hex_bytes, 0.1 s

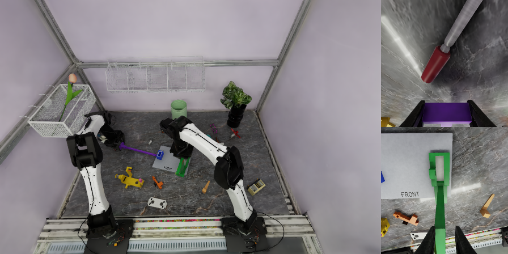R -35 731 399, 4 100 -2, 97 -4 -25, 28. L -426 846 542, 24 97 -8, 25 2 97, 50. Camera 878, 0 77 63, 100 0 0

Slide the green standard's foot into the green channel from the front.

8047FF7FB806808800B1F800800800800800800912
